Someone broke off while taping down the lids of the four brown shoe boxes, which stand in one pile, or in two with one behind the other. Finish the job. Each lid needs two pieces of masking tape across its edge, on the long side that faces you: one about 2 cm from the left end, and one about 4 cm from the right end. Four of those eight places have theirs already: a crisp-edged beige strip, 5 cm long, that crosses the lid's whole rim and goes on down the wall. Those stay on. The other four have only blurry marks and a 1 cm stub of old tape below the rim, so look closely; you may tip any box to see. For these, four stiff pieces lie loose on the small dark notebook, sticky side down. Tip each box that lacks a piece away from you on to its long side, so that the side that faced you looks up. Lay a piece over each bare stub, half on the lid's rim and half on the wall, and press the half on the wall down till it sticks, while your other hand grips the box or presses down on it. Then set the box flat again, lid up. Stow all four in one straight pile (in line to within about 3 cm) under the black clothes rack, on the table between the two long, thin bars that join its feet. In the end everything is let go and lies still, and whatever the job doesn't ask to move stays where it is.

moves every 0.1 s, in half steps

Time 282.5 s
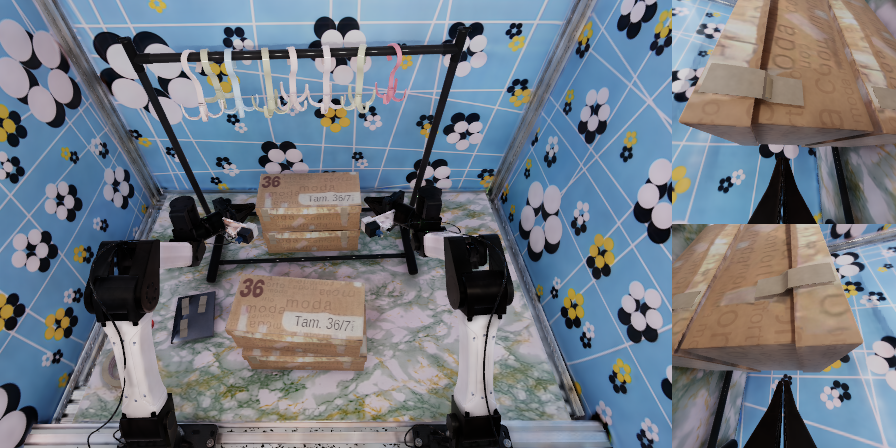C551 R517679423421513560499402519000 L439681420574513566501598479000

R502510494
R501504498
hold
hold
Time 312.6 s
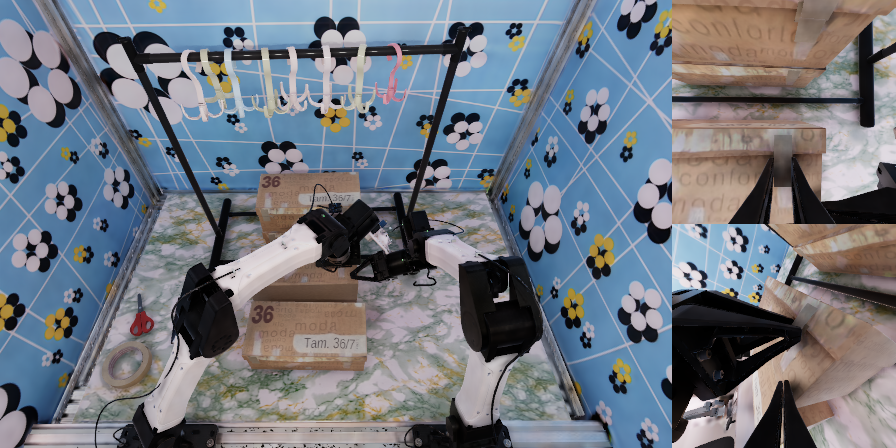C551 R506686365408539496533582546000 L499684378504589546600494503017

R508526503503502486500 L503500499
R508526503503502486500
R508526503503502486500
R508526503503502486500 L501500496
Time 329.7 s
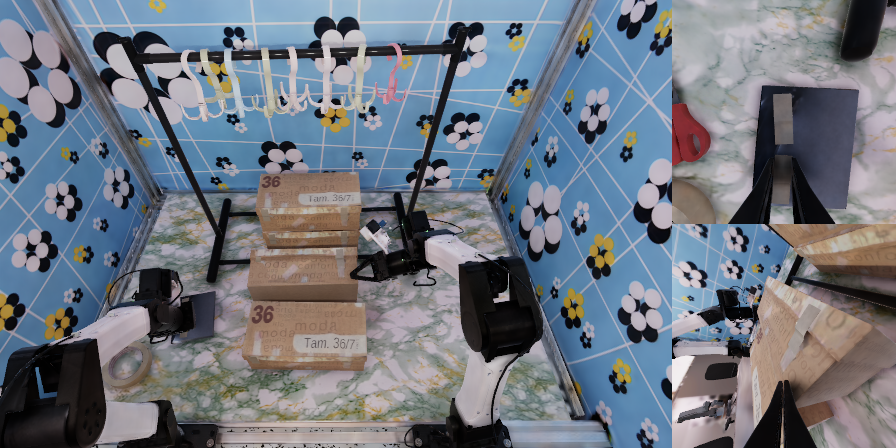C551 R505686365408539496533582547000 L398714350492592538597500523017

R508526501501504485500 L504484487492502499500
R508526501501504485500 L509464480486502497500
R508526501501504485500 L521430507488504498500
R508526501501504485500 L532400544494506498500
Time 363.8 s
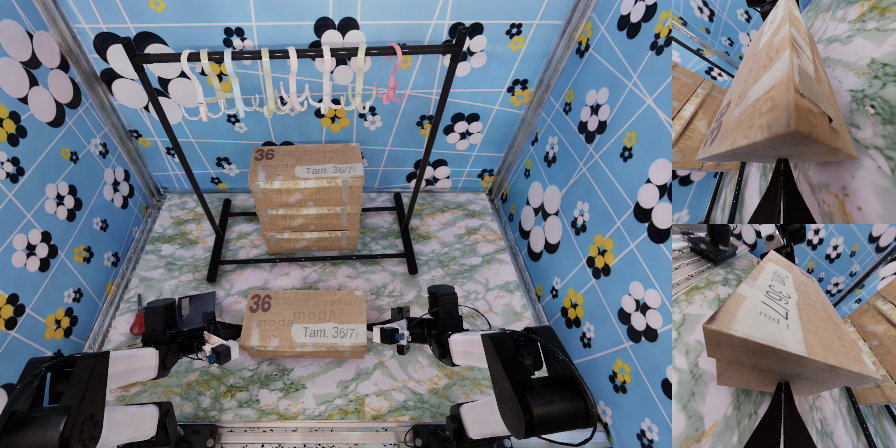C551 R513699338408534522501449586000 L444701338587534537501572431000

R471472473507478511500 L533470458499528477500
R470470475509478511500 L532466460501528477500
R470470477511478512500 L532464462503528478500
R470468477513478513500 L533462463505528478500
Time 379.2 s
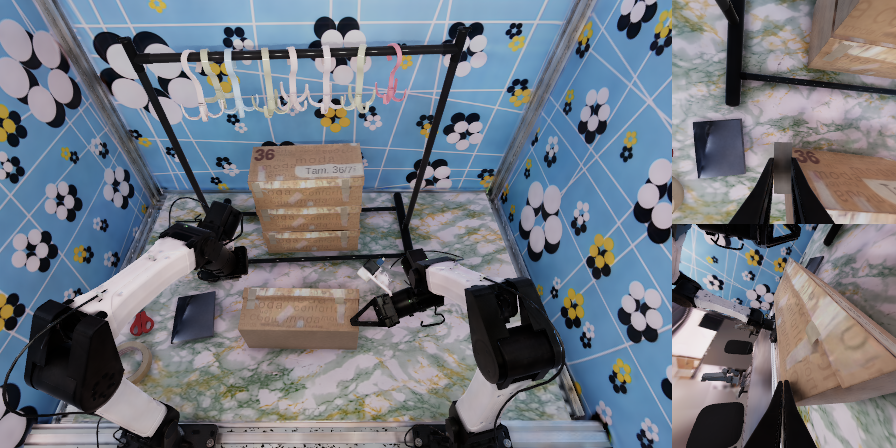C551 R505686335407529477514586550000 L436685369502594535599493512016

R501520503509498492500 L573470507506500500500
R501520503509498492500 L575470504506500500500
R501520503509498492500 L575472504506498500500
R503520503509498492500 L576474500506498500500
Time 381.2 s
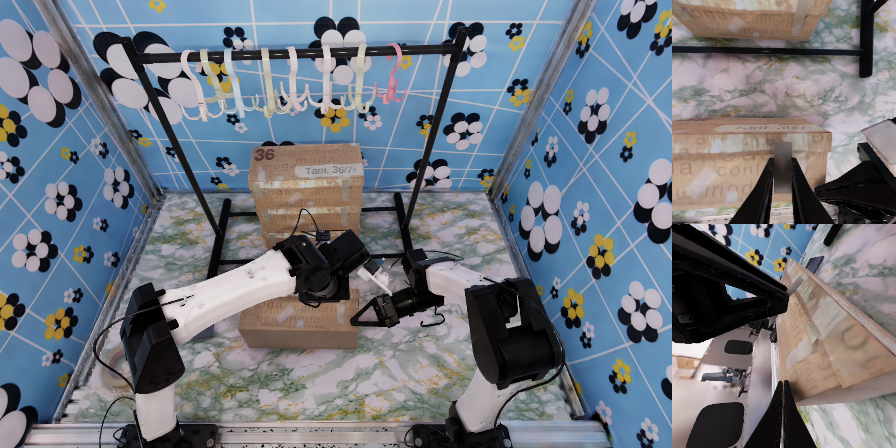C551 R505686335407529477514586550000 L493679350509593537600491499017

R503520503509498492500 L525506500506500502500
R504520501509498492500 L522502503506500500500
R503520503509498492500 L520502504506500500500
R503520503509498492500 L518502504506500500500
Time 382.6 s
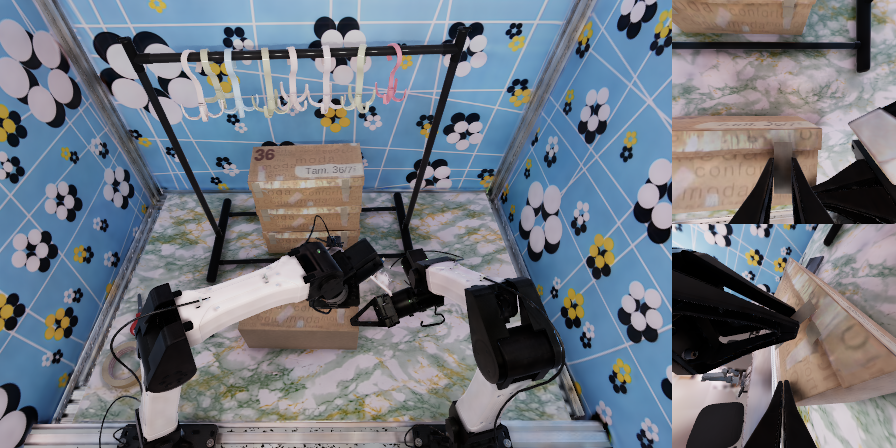C551 R505686335407529477514586550000 L497680349508592538600492498017

R503520503509498492500 L503500503
R504520501507498492500 L505500504
R503520503509498492500 L503500503
R503520503509498492500
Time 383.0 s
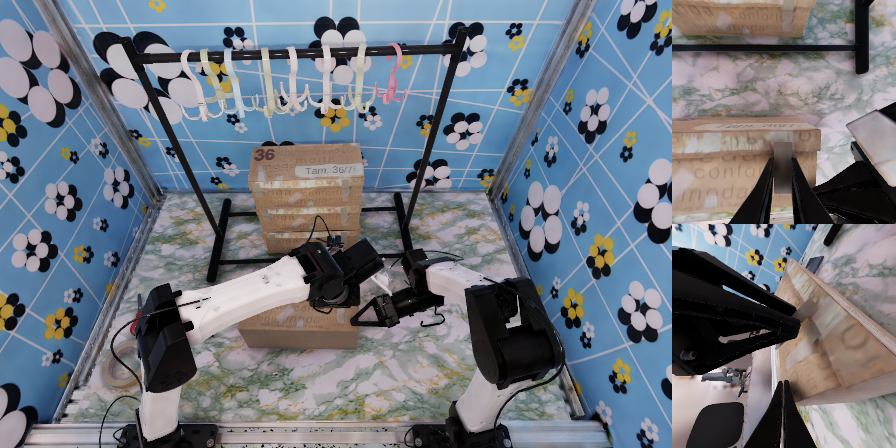C551 R505686335407529477514586550000 L498680349508592539600492498017

R503520503509498492500
R503520503509498492500
R504520501507498492500 L504506501
R503520503509498492500 L506510502501500498500
R502520501509498492500 L506510502
R504520501509498492500 L502514501
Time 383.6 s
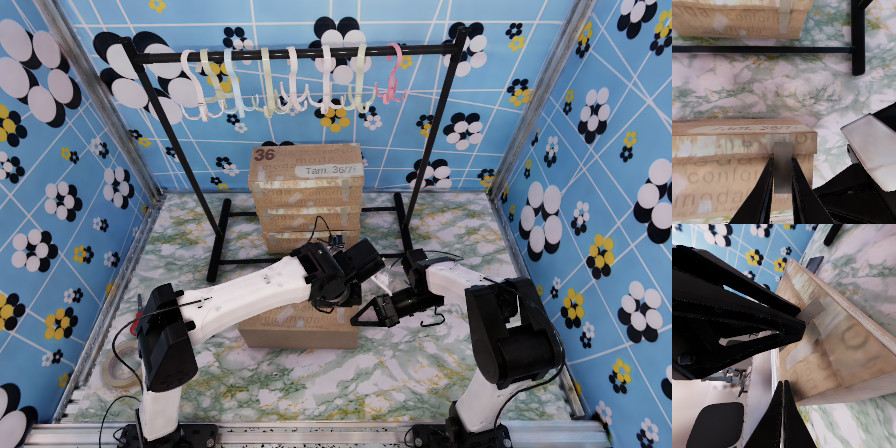C551 R505686335407529477514586550000 L499681350510591540600490498017

R503520503507498492500 L499520497
R503520503507498492500 L495528496
R503520503509498492500 L494528494498500506500
R503520503509498492500 L494524494
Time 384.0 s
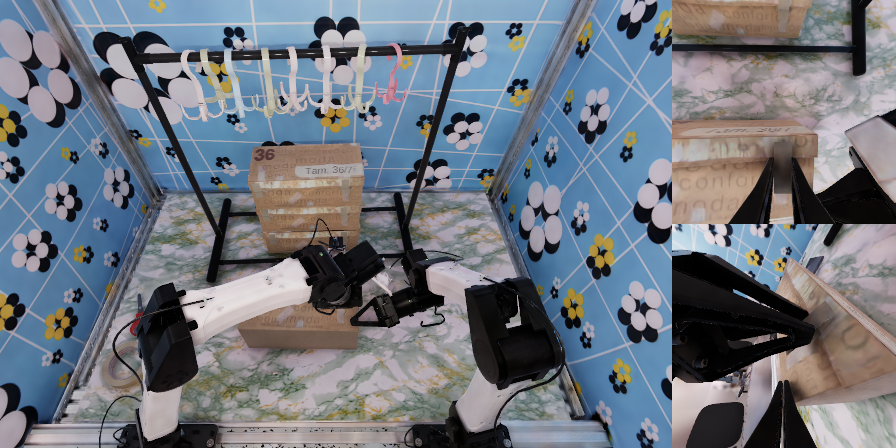C551 R505686335407529477514586550000 L499682350510591540600490498017

R504520501507498492500 L493516496
R503520503509498492500 L493514496
R503520503509498492500 L491514495
R503520503507498492500 L491514495
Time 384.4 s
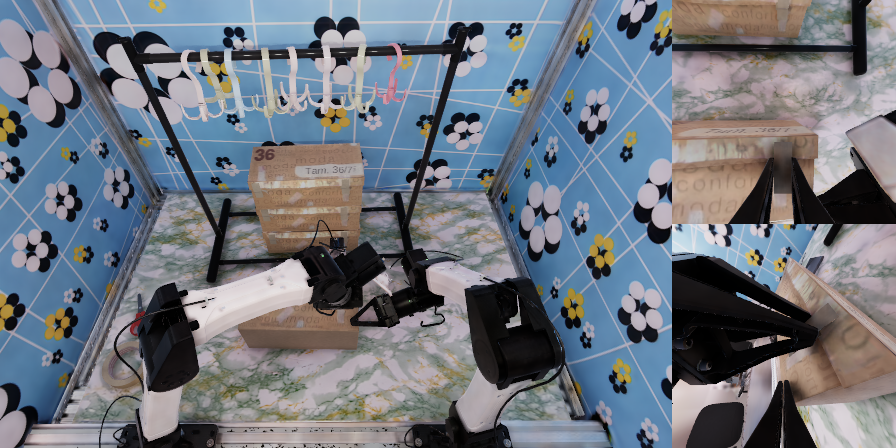C551 R505686335407529477514586550000 L500683350510591540600491498017

R503520503509498492500 L493512496
R502520501507498492500 L495506496
R502520501507498492500
R504520501507498492500
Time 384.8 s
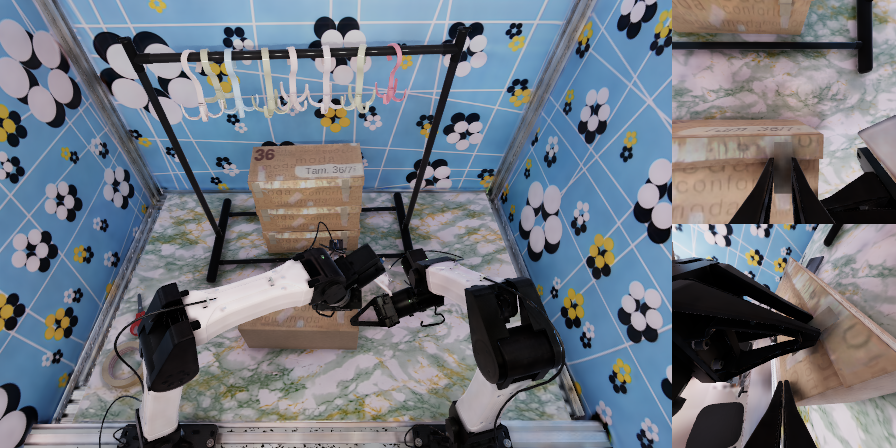C551 R505686335407529477514585550000 L499684350508591540600492498017

R504520501507498492500
R502520501507498492500
R502520501507498492500 L499500497498500499514
R502520501507498492500 L499500497498500499512
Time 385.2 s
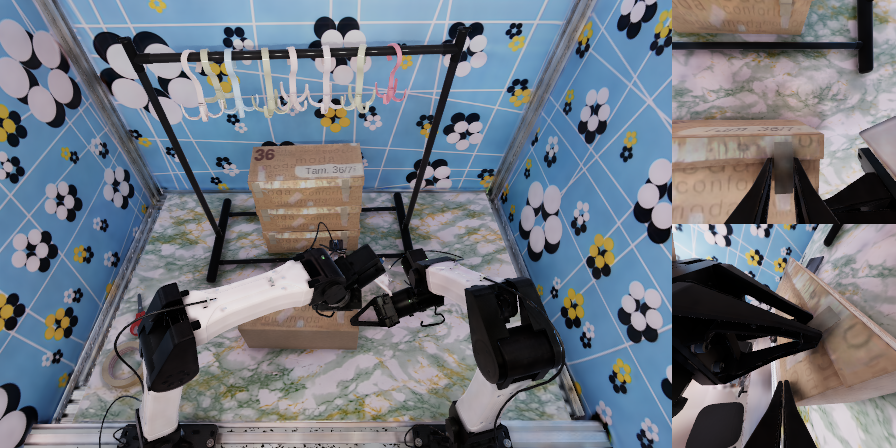C551 R505686335407529477514585550000 L499685350508591540600492498024

R504520501507498492500 L499500497498500499507
R504520501507498492500
R502520501507498492500
R502520501507498492500
R504520501507498492500 L501480498
R504520501507498492500 L501464498
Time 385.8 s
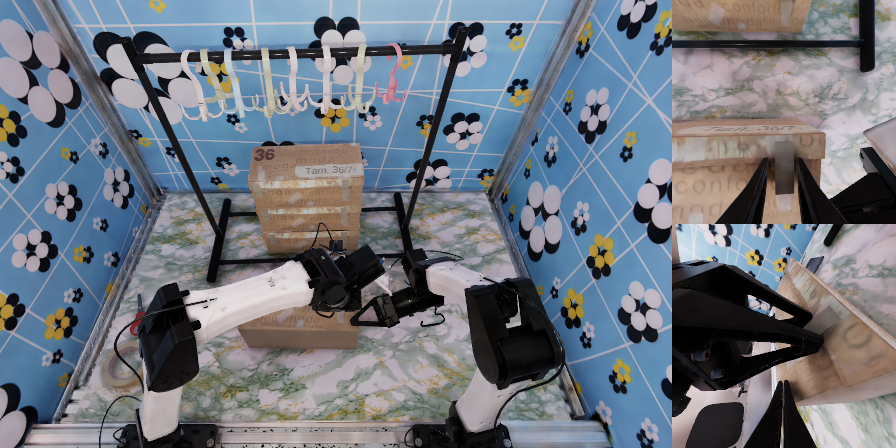C551 R505686335407529477514585550000 L498685349508592539600493498028

R502520501507498492500 L504458495
R502520501507498492500 L509456492
R504520501507498492500 L508472488501500498472
R504520501507498492500 L507482485501498498472
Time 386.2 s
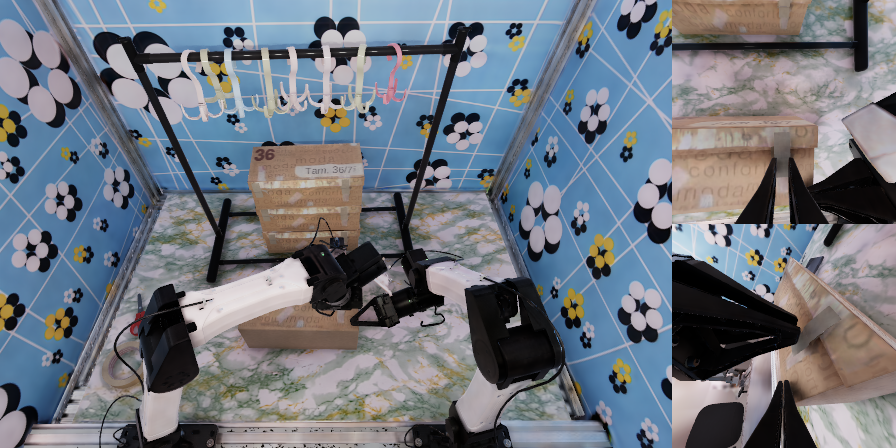C551 R505686335407529477514585550000 L499681348508592538600493497006

R502520501507498492500 L504492493501498498489
R502520501507498492500 L504498499
R504520501507498492500 L503500503
R502520501507498492500 L503506503
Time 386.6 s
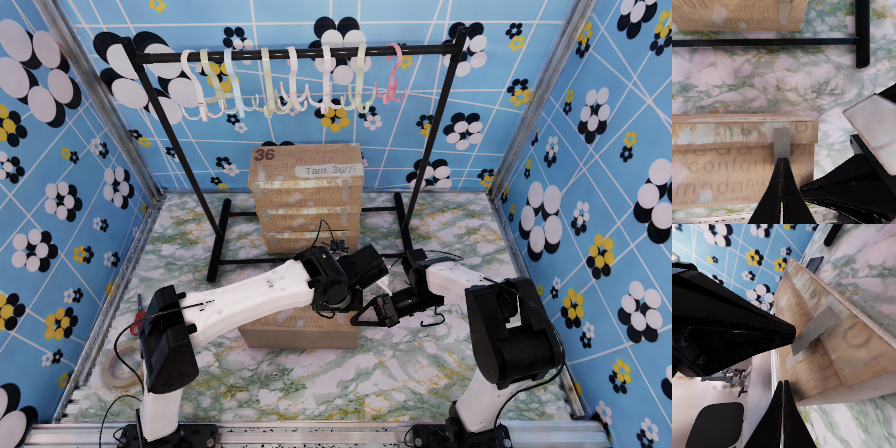C551 R505686335407529477514585550000 L499681347507592538600494497000

R502520501507498492500 L501512503
R504520501507498492500 L503508503
R504520501507498492500 L505500504
R502520501507498492500 L507494504504498495500
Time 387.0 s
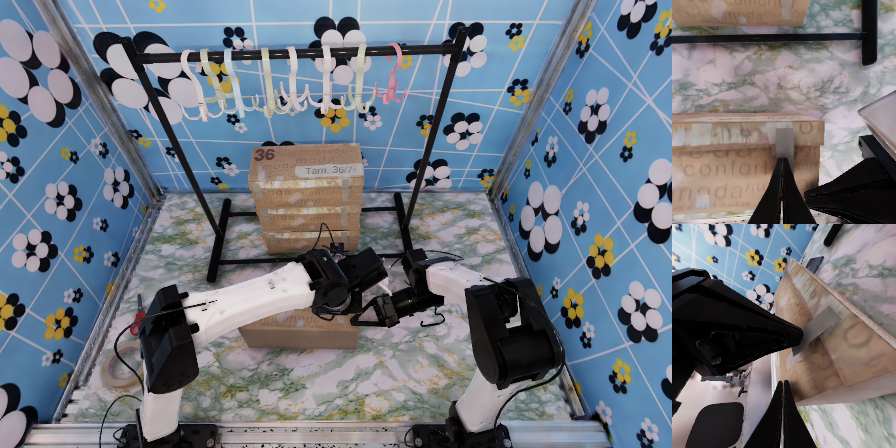C551 R505686335407529477514585550000 L498683346506593537600494497000

R502520501507498492500 L507492504504498495500
R504520501507498492500 L505494504504498495500
R504520501507498492500 L503494503
R502520501507498492500 L503494503
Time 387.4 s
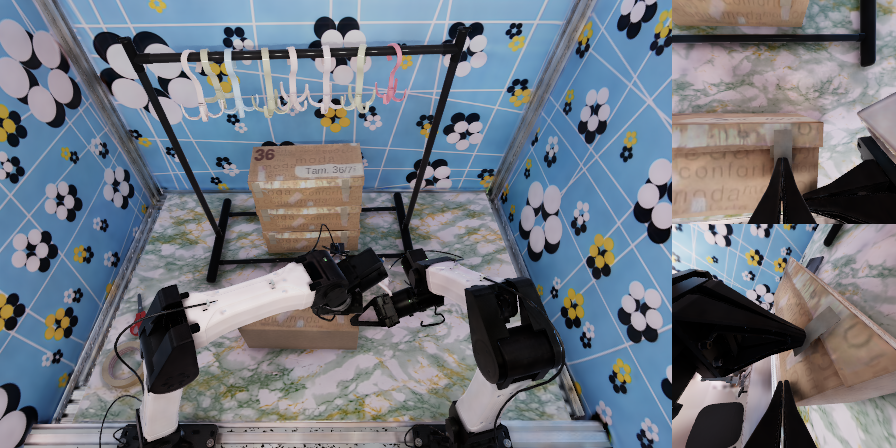C551 R505686335407529477514585550000 L499684347507592538600493498000

R502520501507498492500 L501490503
R502520501507498492500 L501490503
R504520501507498492500 L499490502
R504520501507498492500 L499490502
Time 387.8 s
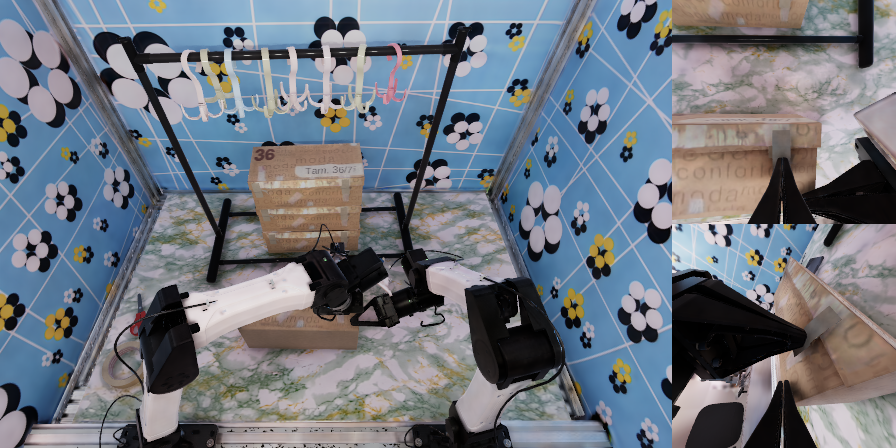C551 R505686335407529477514585550000 L499684347508592538600492498000

R502520501507498492500 L499492502
R502520501507498492500 L497494501
R504520501507498492500 L498496499
R504520501507498492500 L500498500
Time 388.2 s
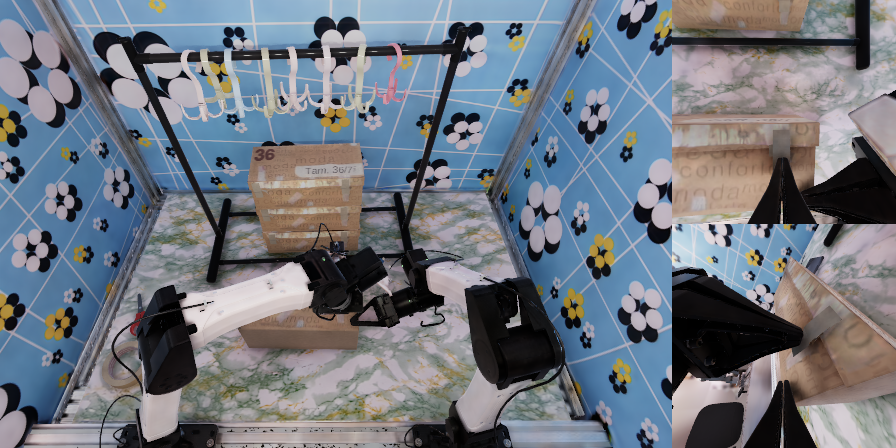C551 R505686335407529477514585550000 L499683347508592539600492498000

R502520501507498492500
R502520501507498492500
R504520501507498492500
R504520501507498492500 L502506501
R502520501507498492500 L503510503
R502520501507498492500 L503518503
R504520501507498492500 L503526503
R504520501507498492500 L501530503
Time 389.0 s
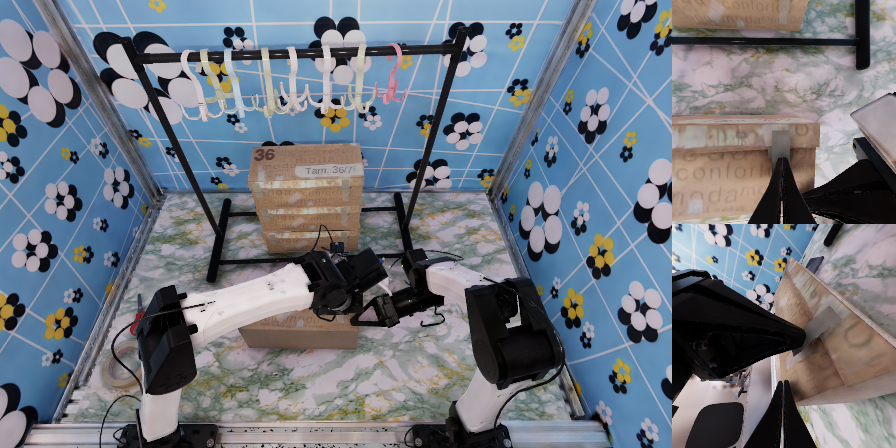C551 R505686335407529477514585550000 L499684347508592539600492498000

R502520501507498492500 L501528503
R502520501507498492500 L500528500497500501500
R502520501507498492500 L497532497495500503500
R502520501507498492500 L496534494494500504500
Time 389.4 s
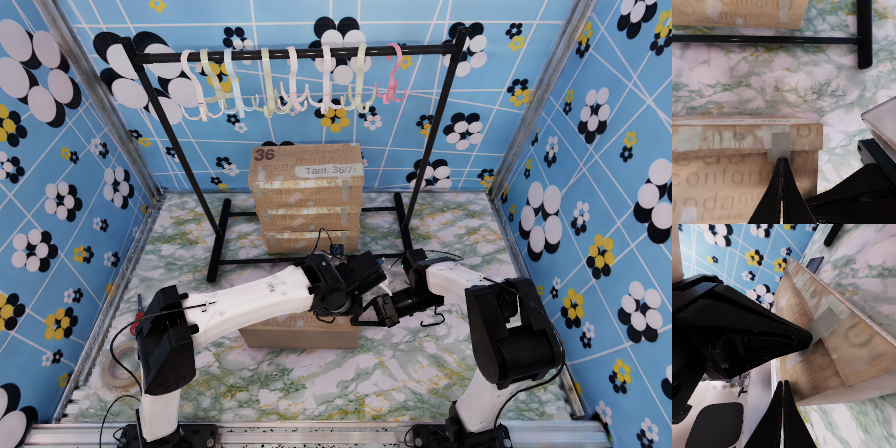C551 R505686335407529477514585550000 L499685347509591540600491498000

R504520501507498492500 L494538494492502506500
R504520501507498492500 L494540494491502508500
R502520501507498492500 L492546491491502510500
R502520501507498492500 L491552489490502511500
R504520501507498492500 L491552489488502511500
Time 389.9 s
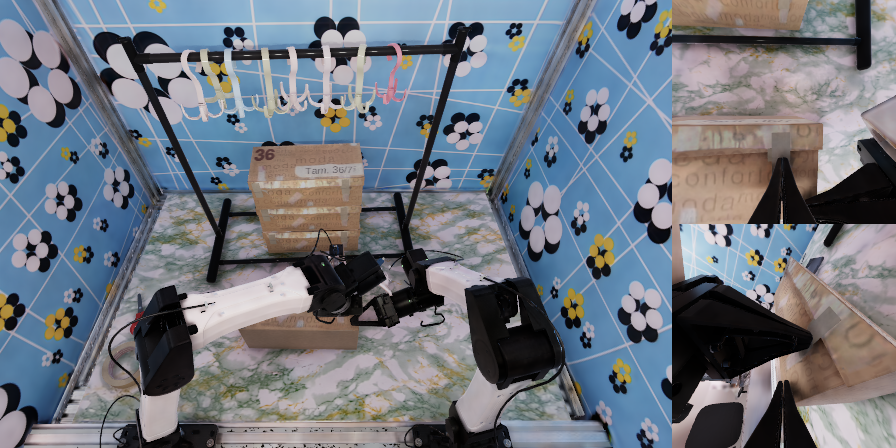C551 R505686335407529477514585550000 L499685347509591540600491498000

R504520501507498492500 L490552491488502511500
R502520501507498492500 L490552491488502511500
R502520501507498492500 L491552489488502511500
R504520501507498492500 L491552489488502511500
R502520501507498492500 L491552489488502511500
R502520501507498492500 L491552489488502511500
R502520501507498492500 L491552489488502511500
R502520501507498492500 L491552489488502511500
R502520501507498492500 L491552489488502511500
R502520501507498492500 L491552489488502511500
R500504500505500497500 L492532493491502510500
R498490499503500503500 L492510497496500507500
R500474494503498503500 L499486497496500505500
R503458486504496501500 L504460501
R525450496506498500500 L482456509496510499500
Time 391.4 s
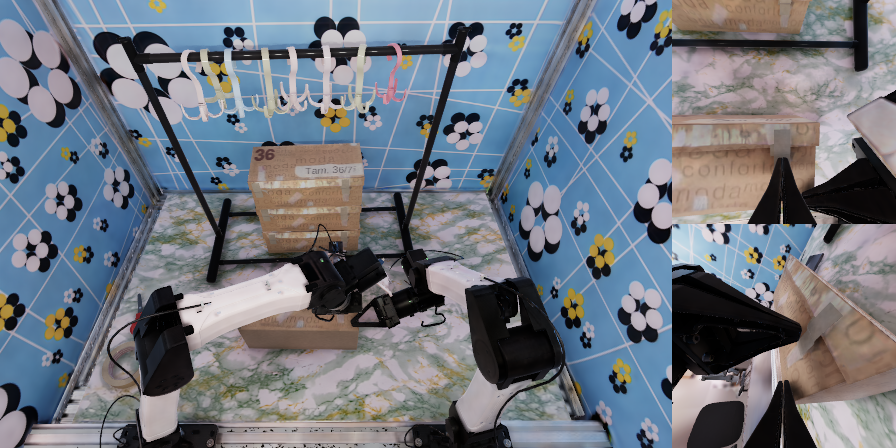C551 R505685334408530475515585550000 L499681347510591541599490498000

R546440509509500503500 L457468515495520496500
R542446512517500506500 L425488511494530498500
R528464503517496506500 L415482514496536494500
R510480489516492503500 L431476511499540489500
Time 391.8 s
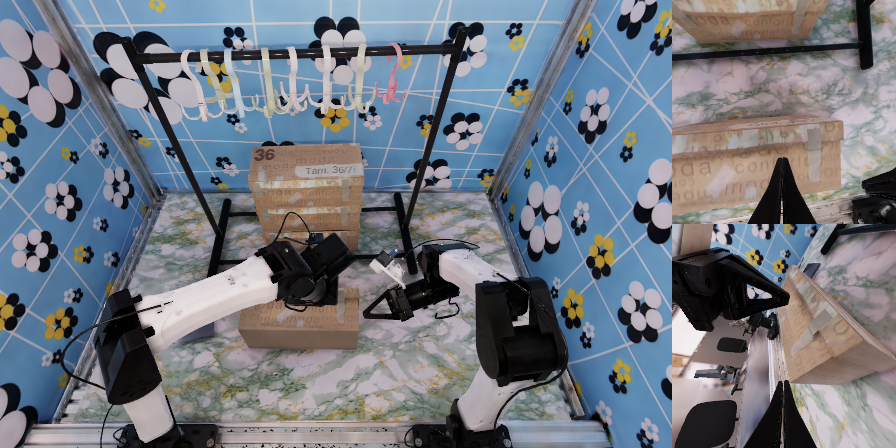C551 R512681336408533478516581556000 L486677349513591538599490489000

R506484494520492503500 L441480508502546488500
R508484503527494501500 L442490504502550488500
R507482504529494501500 L447496501504548489500
R508482509531494502500 L448496499506550489500
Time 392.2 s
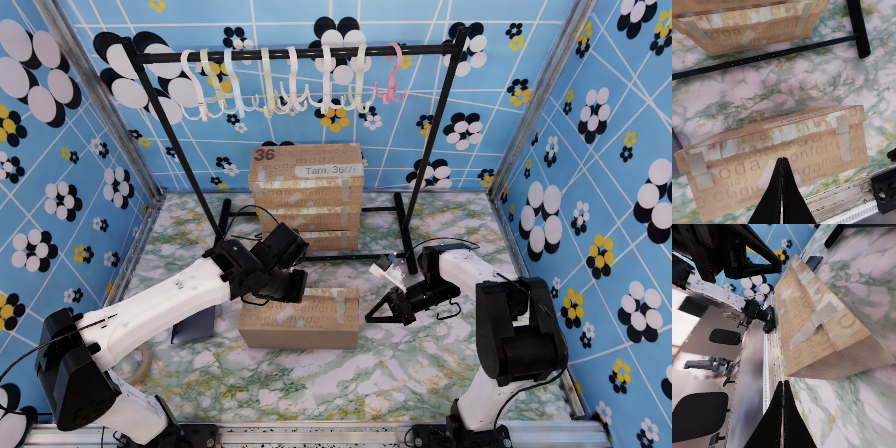C551 R513682335410537476515576563000 L472675350523590536595486473000

R509480511535494501500 L448496498510552489500
R508480513535496503500 L457498496509548490500
R508482515539496502500 L454500493512550489500
R507486517541496503500 L452500492514556490500
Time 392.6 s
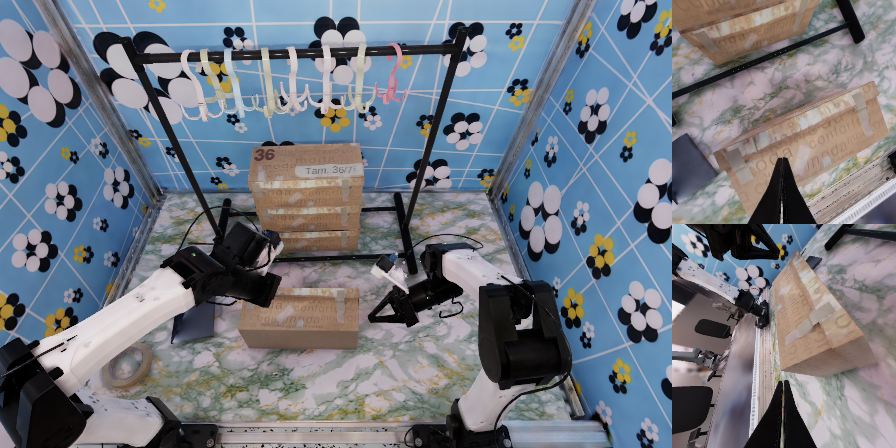C551 R515683336412542478514567573000 L460675349531588535589486456000

R506488515537496504500 L461504491511548491500
R506494513537494504500 L459502491515554492500
R506500513537494502500 L458506486516558490500
R503496511533496502500 L470506490513548492500
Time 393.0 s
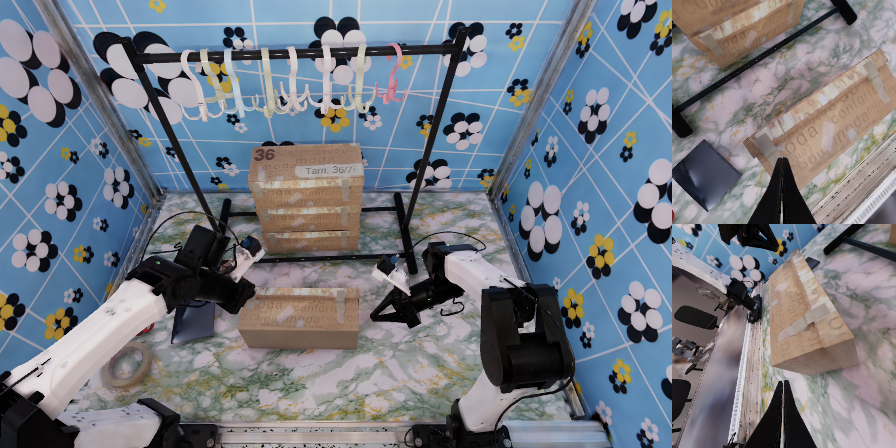C551 R516685337413546481513558581000 L450676348538586534580488442000

R504500514535496503500 L470506488514554490500
R503502516539494502500 L469506485515560488500
R504510518544492502500 L454516485513564485500
R504514520548492501500 L458516482514568484500
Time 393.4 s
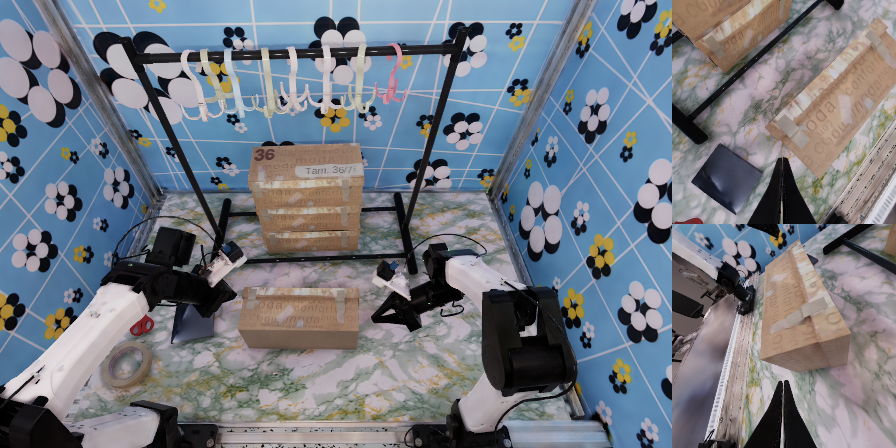C551 R517689338416551485510544589000 L437678348546583531566492426000

R503516524551492500500 L475522485516574478500
R501516528551492500500 L484532491513574475500
R498516531551492500500 L496544494514572471500
R496518532551492500500 L503548499517570468500
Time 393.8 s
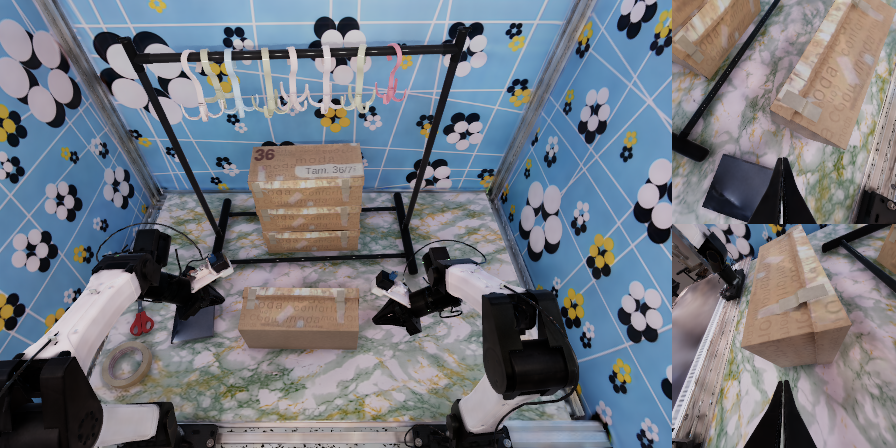C551 R518696340418556491508527596000 L430685348557580519542491410000

R494518532551492500500 L514552496521566467500
R494512532548494501500 L519554494521558467500
R490504530544494502500 L524544491518548470500
R488496523535494503500 L523534495518538472500
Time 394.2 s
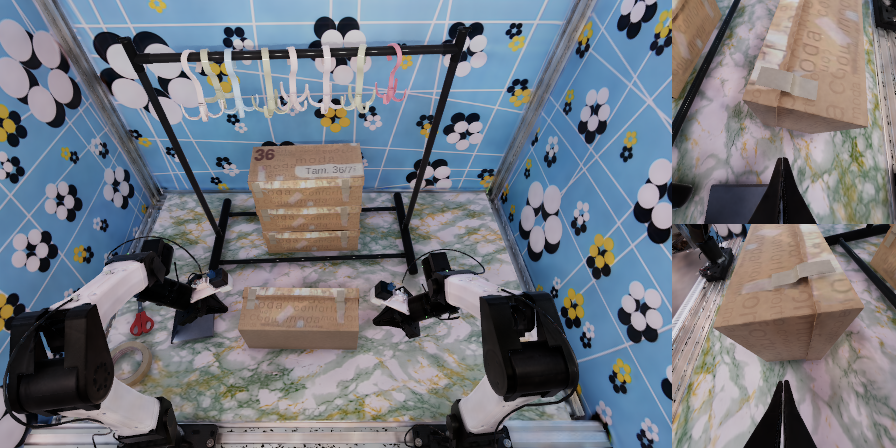C551 R519702342420560498506511599000 L431695347567574507516494401000

R486492516528494505500 L523524495516530476500
R487488513523494506500 L521522494514522477500
R487488508519496506500 L520518492509518478500
R487486506516496508500 L519516494507514479500
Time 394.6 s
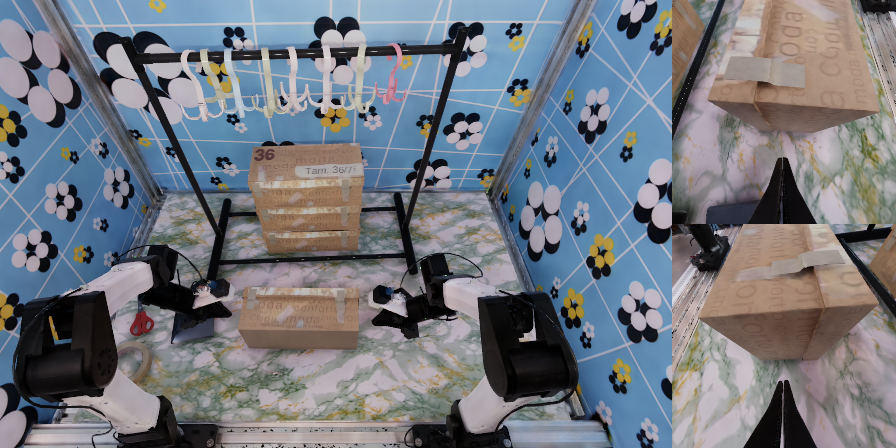C551 R519704343421561501505505600000 L432700346570572503504500400000

R488486504515496507500 L516514495504512480500
R488484504515496507500 L517512493503510480500
R488484504513496506500 L517512493501508479500
R488484504513496506500 L518510491501508479500
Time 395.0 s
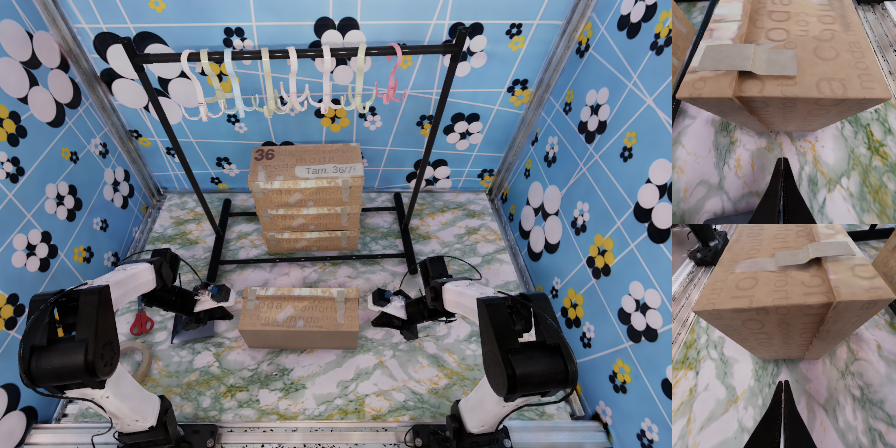C551 R519705342421562501504503600000 L432703346571571501499503400000

R488480504512496508500 L517506493498504480500
R488480504510498508500 L515500494497502482500
R488478504510498508500 L514496496497500482500
R488478504508498509500 L515496494496500482500
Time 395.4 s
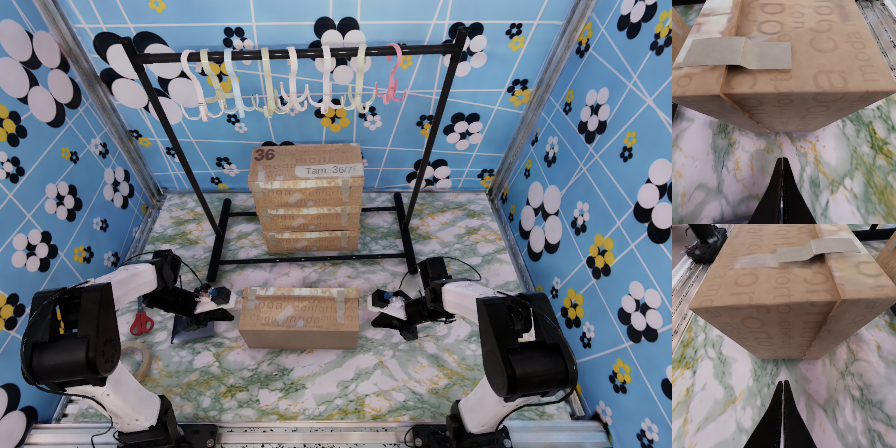C551 R519706343422562502503501600000 L432704346571570501497505400000

R488476504508498509500 L515496494496500482500
R491478503506498508500 L515496494493500483500
R491482501504498508500 L513494494494498485500
R492488499502498507500 L510492495496498488500
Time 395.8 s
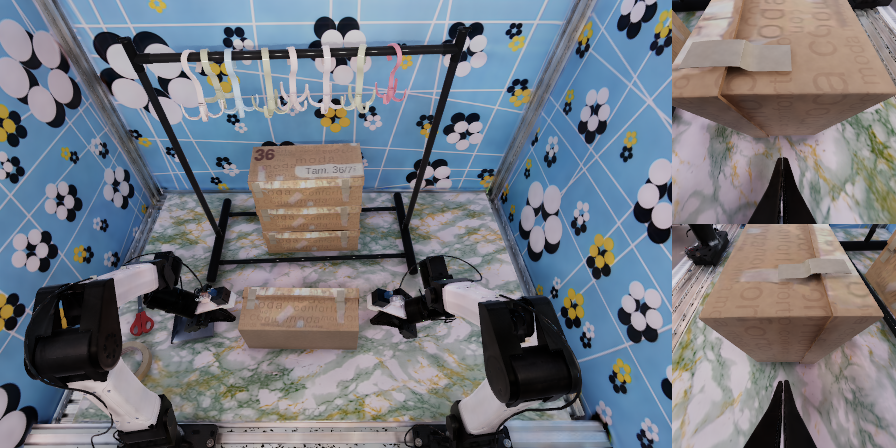C551 R518704343421561503503498600000 L433704346574568500497504400000

R494494500 L508492496497498491500
R498496499 L503494497
hold
hold
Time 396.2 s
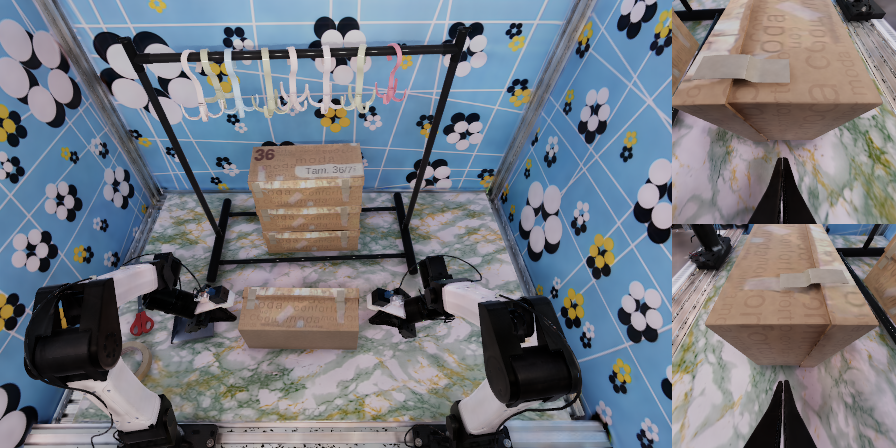C551 R517703343419559503502498600000 L434703345577564500498503400000

hold
hold
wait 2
R486504504 L512502502501498503500
R470506509 L527502502501494503500
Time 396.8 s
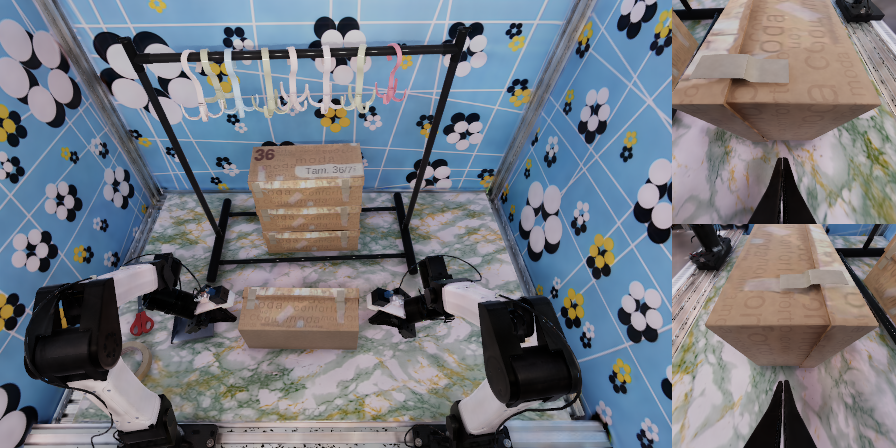C551 R516703343419559503502498600000 L435703345577564499498501400000

R459506510 L537502502
R459508510 L540494505506496502500
R472512510 L532490513508496503500
R481514506497504495500 L523490512508498501500
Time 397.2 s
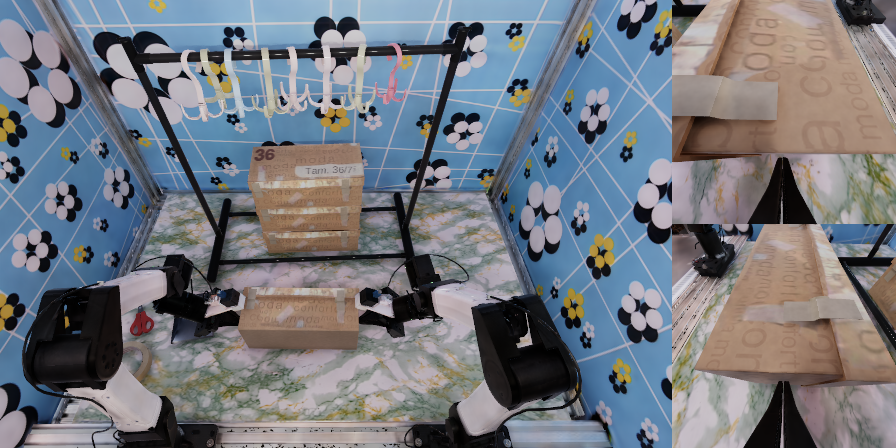C551 R510702343418557501500497600000 L440704343576565498498500400000

R482506504500500500500 L525484508506500494500
R478496503503496505500 L528476503506502487500
R467482498506490515500 L539466498505504478500
R458470494510484522500 L551454494506508470500
